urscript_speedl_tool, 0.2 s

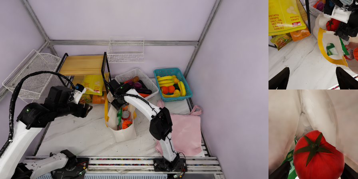R -82 716 461, -8 93 35, 71 -19 68, 84. L -268 565 344, 25 75 61, 92 1 -39, 79. Camera 883, 0 78 63, 100 -1 0

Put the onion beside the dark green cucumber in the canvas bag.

speedl(in_tool([-0.002, 0.000, -0.001, 0.00, 0.00, 0.00]), a=5) # right
rq_move(27) # right
speedl(in_tool([0.000, 0.000, 0.000, 0.00, 0.00, 0.00]), a=5) # left
rq_move(36) # left
